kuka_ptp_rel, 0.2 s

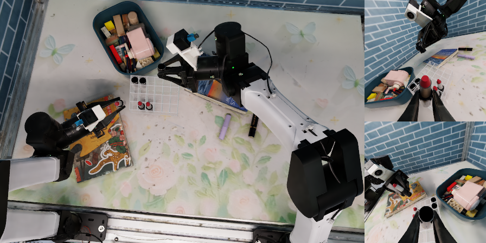R joints 28 126 92 2 -61 -14, 417 77 163, -3 97 -25, 97 -3 -25, 19. L joints 5 99 17 73 56 25, 330 191 123, 62 -78 -9, -76 -57 -31, 20. Camera 152 5 750, 23 2 -97, 9 -100 0

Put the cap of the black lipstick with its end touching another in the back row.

R: PTP_REL {A1 1.83, A2 2.24, A3 2.38, A4 0.52, A5 2.79, A6 -4.95}
R: GRIP(14.4)
L: PTP_REL {A1 -2.88, A2 -0.90, A3 1.03, A4 -4.96, A5 -6.08, A6 -3.86}
L: GRIP(15.0)
